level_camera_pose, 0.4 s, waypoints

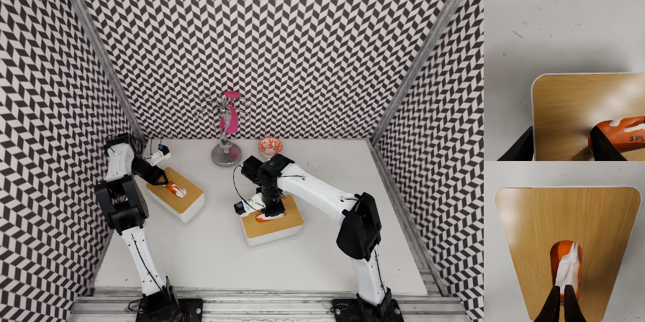R 82 758 394, 1 100 -1, -26 1 97, 7. L -336 799 566, 36 92 17, 77 -19 -61, 55. Camera 890, -1 77 63, 100 1 0
R520690348501600499474501597007 L416700392536592517577481439055

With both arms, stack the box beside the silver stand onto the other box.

R516688348495600501491498600018 L418699386532592522583484447048
